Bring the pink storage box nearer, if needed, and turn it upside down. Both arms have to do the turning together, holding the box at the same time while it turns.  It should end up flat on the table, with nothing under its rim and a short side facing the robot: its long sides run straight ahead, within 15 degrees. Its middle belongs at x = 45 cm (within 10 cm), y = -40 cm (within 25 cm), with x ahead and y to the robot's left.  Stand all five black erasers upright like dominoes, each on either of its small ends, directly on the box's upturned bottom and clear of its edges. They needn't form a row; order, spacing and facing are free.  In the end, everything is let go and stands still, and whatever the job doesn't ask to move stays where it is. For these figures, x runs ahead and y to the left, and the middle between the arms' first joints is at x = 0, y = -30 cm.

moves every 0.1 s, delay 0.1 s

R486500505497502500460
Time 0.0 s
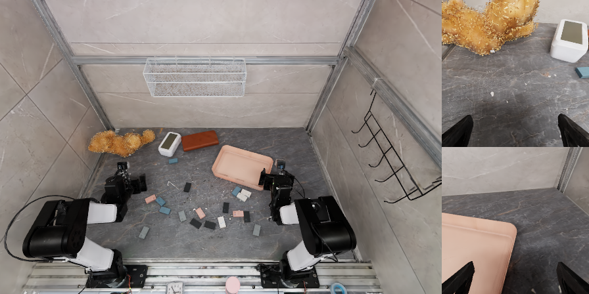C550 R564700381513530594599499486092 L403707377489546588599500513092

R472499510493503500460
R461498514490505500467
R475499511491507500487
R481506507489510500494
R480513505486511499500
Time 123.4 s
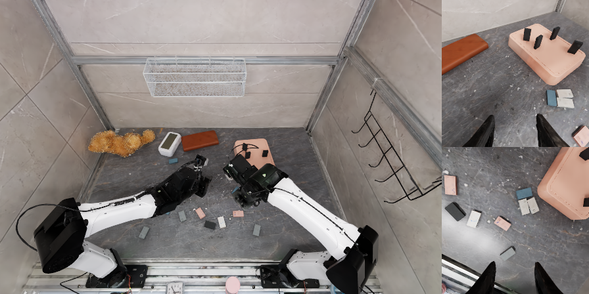C550 R526676337496594534575481563043 L486683364541553574588498452044

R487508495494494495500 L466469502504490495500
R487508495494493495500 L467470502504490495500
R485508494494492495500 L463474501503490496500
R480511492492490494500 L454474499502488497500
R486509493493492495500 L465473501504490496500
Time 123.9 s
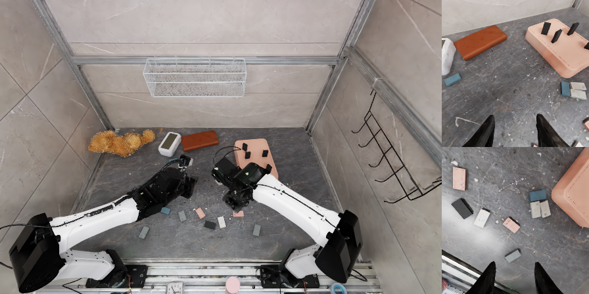C550 R519681336499596527568481571043 L471680361533556576592498461044

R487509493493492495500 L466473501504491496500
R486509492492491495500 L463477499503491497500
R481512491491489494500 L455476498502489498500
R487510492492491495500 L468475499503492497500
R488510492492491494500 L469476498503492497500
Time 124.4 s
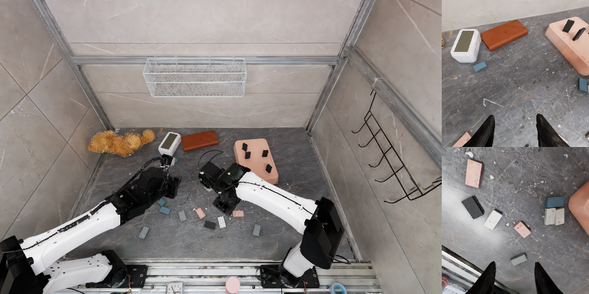C550 R511687334503598520559482579043 L456677358523559577596499472044

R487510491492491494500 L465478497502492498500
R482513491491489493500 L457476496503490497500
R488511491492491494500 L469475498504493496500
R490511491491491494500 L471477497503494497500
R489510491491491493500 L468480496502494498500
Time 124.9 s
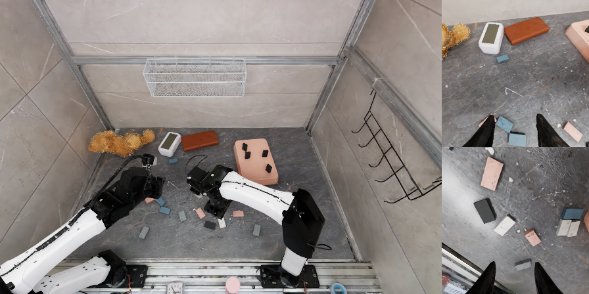C550 R505693332508599513550485585043 L442675355514562577598500483044

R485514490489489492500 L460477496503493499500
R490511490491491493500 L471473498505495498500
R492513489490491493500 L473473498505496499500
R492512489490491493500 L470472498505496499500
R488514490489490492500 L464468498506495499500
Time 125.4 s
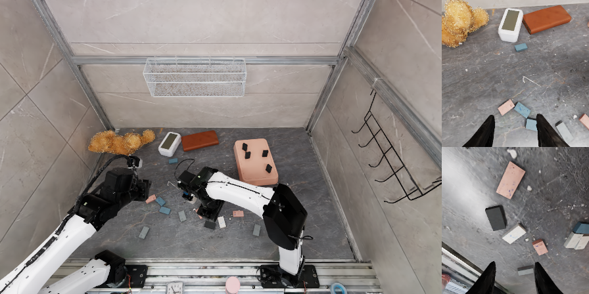C550 R499698331513599507540489591043 L428676351505568573600501492044

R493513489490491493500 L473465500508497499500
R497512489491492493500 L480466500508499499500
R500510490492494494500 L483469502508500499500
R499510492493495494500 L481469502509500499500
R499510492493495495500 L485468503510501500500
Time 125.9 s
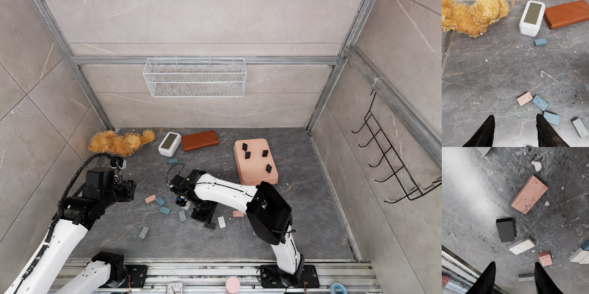C550 R494704330517598502532493594043 L415674347498571570600502501044

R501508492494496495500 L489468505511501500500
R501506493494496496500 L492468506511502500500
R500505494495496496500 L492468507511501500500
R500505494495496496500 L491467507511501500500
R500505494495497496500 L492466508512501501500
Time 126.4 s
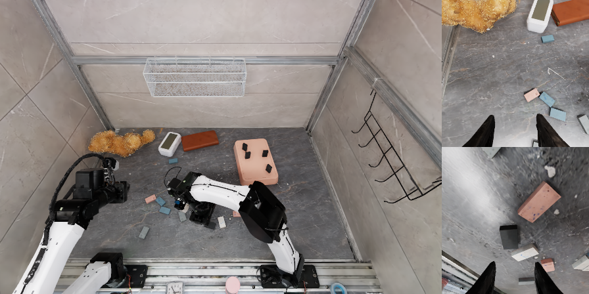C550 R493707329520598499529495596043 L411674346497573568600501503044

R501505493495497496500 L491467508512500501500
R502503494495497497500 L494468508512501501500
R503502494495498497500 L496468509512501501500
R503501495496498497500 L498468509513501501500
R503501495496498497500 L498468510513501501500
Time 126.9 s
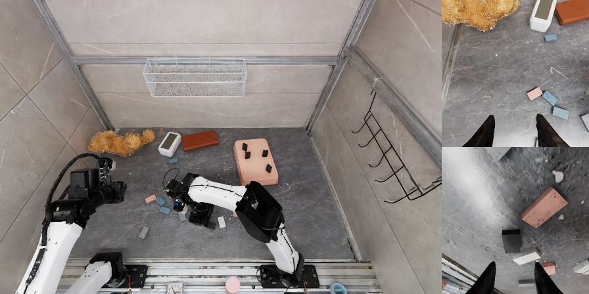C550 R492709329521598499527495596043 L409674345497573568600501503044

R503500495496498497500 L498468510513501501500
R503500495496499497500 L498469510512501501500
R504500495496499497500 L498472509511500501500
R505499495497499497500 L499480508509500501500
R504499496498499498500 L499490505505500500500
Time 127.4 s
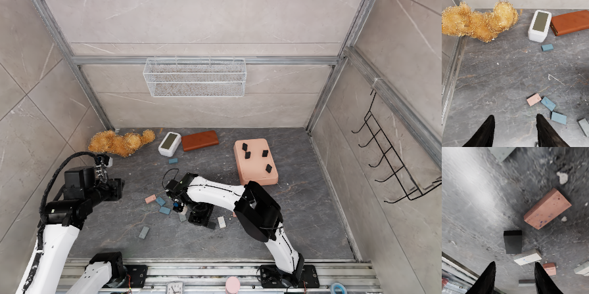C550 R492709328522597497526497597043 L408667346497568573600502502044

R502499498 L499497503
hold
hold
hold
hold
